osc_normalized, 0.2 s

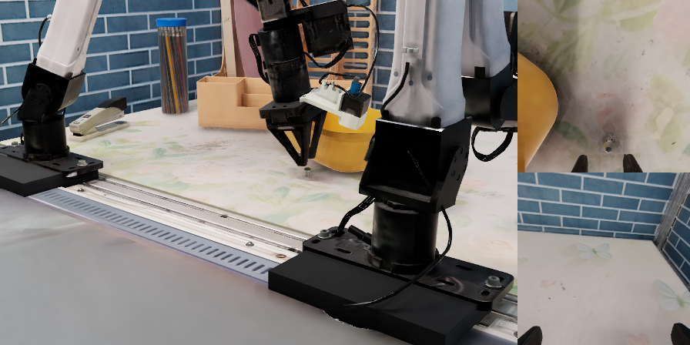R 367 -331 123, 98 -11 -19, -8 -99 15, 94. L 227 -28 37, 16 -15 -98, -98 -15 -14, 23. Camera -539 -562 296, 74 60 -30, 63 -78 0

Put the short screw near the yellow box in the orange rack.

[0.000, 0.000, 0.000, 0.000, 0.000, 0.000, -1.00, 0.003, 0.000, -0.040, 0.000, 0.000, 0.000, 0.48]
